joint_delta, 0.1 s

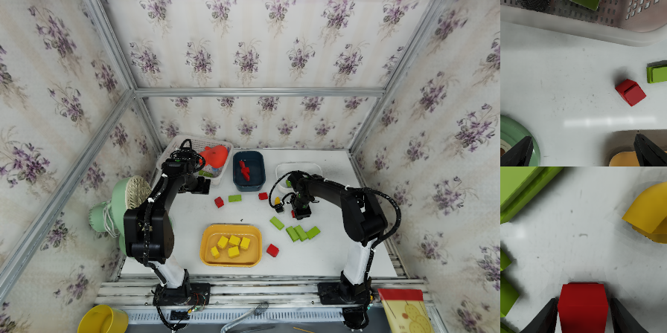R joints 20 114 74 -52 1 -75, 323 -172 14, 0 0 -100, 99 12 0, 47. L joints -3 99 83 -60 1 1, 369 287 141, 26 -1 -97, -5 -100 0, 89. Camera -123 64 889, 64 -1 -77, -1 -100 1

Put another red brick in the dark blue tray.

R500500500500500500496
